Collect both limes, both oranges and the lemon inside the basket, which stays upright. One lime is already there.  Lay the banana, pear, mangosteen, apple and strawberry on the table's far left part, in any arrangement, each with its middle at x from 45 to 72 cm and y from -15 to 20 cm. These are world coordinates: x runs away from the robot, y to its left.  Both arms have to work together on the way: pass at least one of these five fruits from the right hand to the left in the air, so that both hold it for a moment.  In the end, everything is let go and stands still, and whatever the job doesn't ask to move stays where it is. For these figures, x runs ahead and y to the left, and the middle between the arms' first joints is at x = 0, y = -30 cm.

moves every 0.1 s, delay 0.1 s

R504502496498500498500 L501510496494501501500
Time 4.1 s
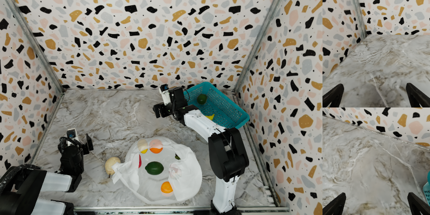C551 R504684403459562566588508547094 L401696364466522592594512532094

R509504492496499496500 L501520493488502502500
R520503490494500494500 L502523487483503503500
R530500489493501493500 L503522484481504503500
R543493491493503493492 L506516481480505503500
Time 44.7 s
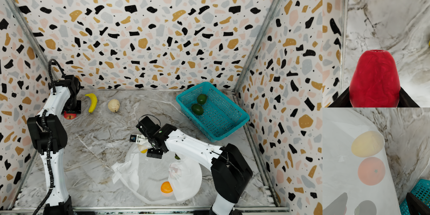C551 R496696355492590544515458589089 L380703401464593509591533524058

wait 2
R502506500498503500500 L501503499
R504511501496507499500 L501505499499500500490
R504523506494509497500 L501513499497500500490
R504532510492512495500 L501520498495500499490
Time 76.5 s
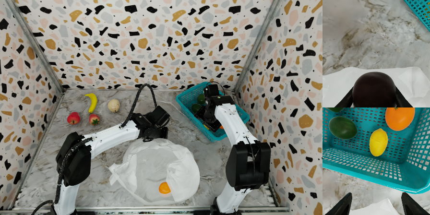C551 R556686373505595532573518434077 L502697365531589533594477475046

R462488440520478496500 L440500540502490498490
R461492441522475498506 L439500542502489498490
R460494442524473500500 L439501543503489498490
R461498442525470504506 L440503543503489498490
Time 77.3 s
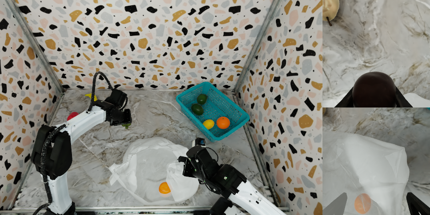C551 R528688323468577555593535505091 L456698390519589541597477506046

R455506452513463508500 L446512539502490499490
R461508465510471507500 L458516535501492499490
R467510474508478508500 L467520533500494499490
R480511489505489503500 L481522523499497499490
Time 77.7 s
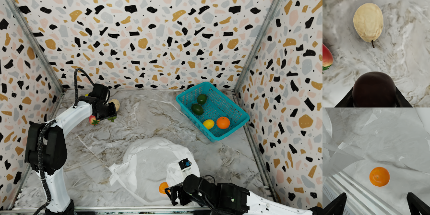C551 R515694304444572540581537546092 L437699399513588545595477519046

R489511498503496499500 L491522517499499499490
R493504504503500500500 L499517513
R494500506504500502500 L502514512
R494495506504500505500 L503512511
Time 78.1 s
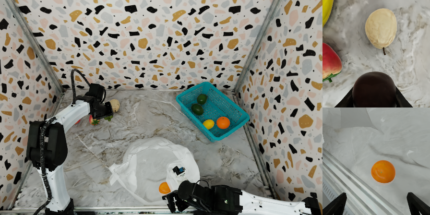C551 R514699301445576536579533551092 L432702402511589544595477522046

R494494506504500505500 L503512511
R494494505504501505500 L503513510
R494494505504500505500 L503512511
R495495505504501505500 L502511509
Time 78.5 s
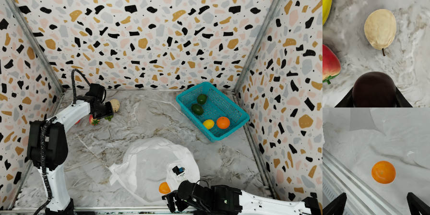C551 R513699302445575536579533552092 L432703403512589544595477521046

R496496504503501503500 L501505506
R497497502 L500499504
R498498501 L499496503
L499498501
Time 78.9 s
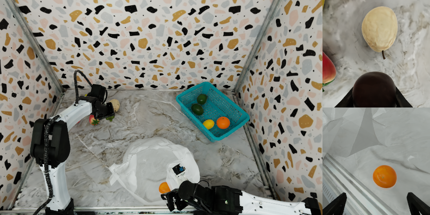C551 R512698303442572539578534552092 L433705404513589544595476521046

hold
hold
L500501498
L500501498
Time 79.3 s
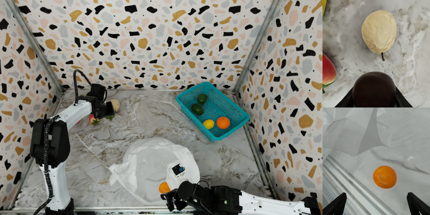C551 R512698303443572539578533553092 L433705405513588545595476521046

L500501498
L500501498
L500501498
L500501498
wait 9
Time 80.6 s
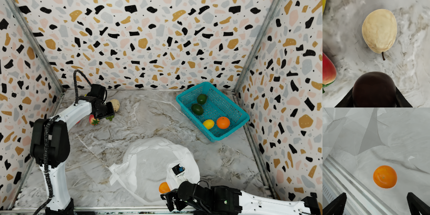C551 R512698303443572539578534552092 L433705405513589544595476521046

hold
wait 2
R499505501498499494500 L500502500499500501490
R497510503497500489500 L500504500
R493522506494501478496 L499512500497500501490
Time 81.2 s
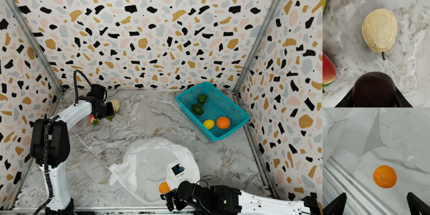C551 R512698303445574539579532552092 L433705405513589544595476521046

R491532508492501471500 L498519500495499501490
R493537510492502471500 L499527500494499501490
R497538510492503474500 L500534500492500502490
R501531507493503481500 L500531500493500501490
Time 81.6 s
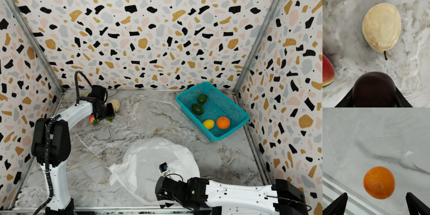C551 R509709306474591533588508548089 L433709404512590542595477521046

R499524507494502486500 L499525502495500501490
R501517504496501490500 L500515503497500501490
R502512502496501493500 L500510504
R503507499497500496489 L500508505
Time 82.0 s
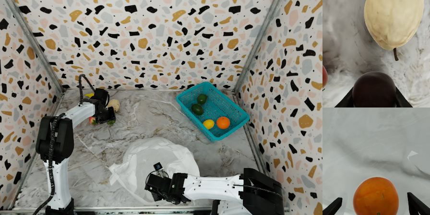C551 R508717308490595530589496545089 L433715403511592537595479523046

R504504499498500498489 L500506505
R505504498498500498494 L501506505
R506504498498500498500 L501505505
R506504498498500498500 L500505505
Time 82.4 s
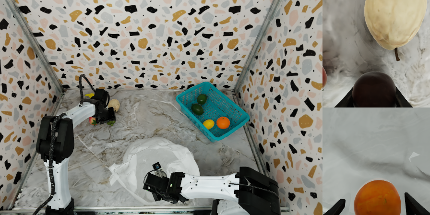C551 R507717309491595529589495544078 L433716403511593536595480523046

R506504498498500498500 L500505505
R506502498498500499464 L500504504499500500532
R505500498499499500464 L500502503500500500532
R505500497499499500481 L500500501500500500521
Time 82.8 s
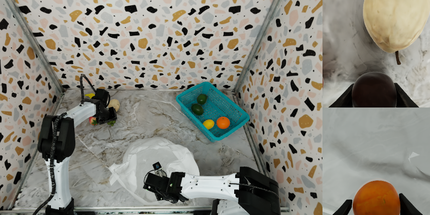C551 R507717309491595529590495544056 L433717404511593536595480523066

R505500497499499500492
R505500497499499500492
R506501497499499499491
R506501498
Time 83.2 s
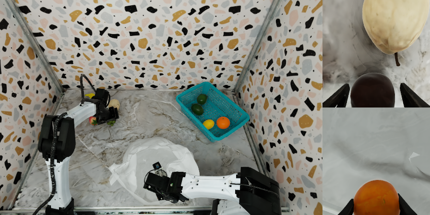C551 R507717309490595529589496545052 L433717404511593536595480523077

R506501498
R506502498
R505502498
R503501499
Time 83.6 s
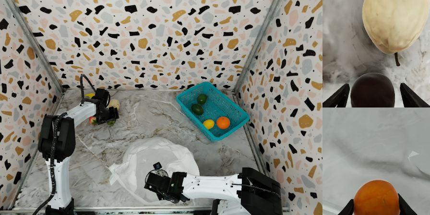C551 R508717308490595528589496545052 L433717404511593536595480523077

hold
hold
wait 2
R499493501501501504490 L499497499
R498486503503501508490 L499494498501500500500
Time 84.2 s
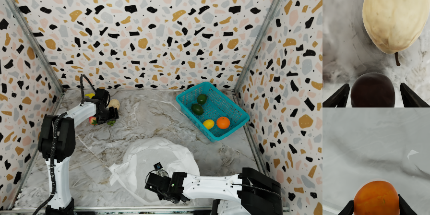C551 R509717308491596528589496545052 L433717404511593536595480523077

R497467506506501516490 L499484496502500500500
R496453510508501522490 L498475493504500500500
R508448525509506520490 L497464487504499500500
R520451539509510515490 L496454483504499500500
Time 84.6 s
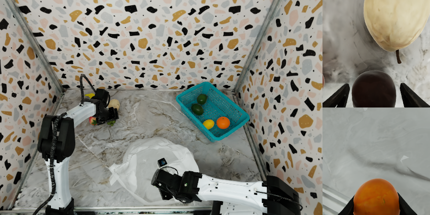C551 R508706311474590534590510543052 L433716403511593535595480523077

R533464551506513503490 L495448482503499500500
R535468556503512496490 L495450479
R533471560500510493490 L496457478
R534474562497508491490 L497460479
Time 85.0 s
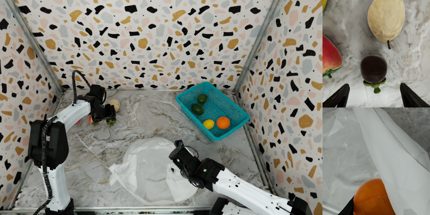C551 R521694328478587545596512524052 L432703398511592538595479522077

R535479563494506491490 L497463485502500500500
R536481564493504492490 L498463492504499499500
R536482566493501494490 L499466499506499499500
R537484566493499495490 L500469503507500499500
